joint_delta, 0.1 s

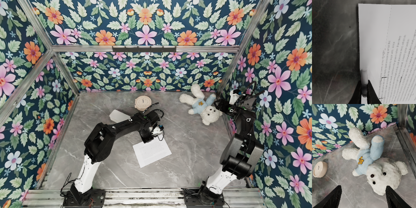R joints -29 100 80 -25 -36 6, 454 -448 208, 77 23 -59, -11 -87 -48, 71. L joints -44 128 98 -55 3 22, 316 -7 25, 1 -9 -100, -91 -41 2, 8. Camera -99 -50 935, 61 -1 -79, -1 -100 1

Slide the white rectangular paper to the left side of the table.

R500500500500500500501 L546427404546504553492
